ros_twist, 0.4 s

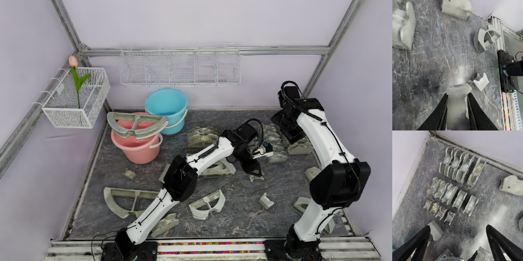R 409 -326 216, 36 -28 -89, -86 -48 -19, 90. L 284 -212 87, -29 -64 -72, -91 -6 42, 31. Camera -122 62 864, 64 -1 -77, -1 -100 0

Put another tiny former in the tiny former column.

right_twist: {linear: {x: -0.052, y: 0.064, z: 0.069}, angular: {x: 0.06, y: -0.27, z: 0.50}}
right_gripper: {position: 0.091}
left_twist: {linear: {x: 0.015, y: 0.034, z: 0.005}, angular: {x: 0.00, y: 0.43, z: 0.21}}
left_gripper: {position: 0.000}
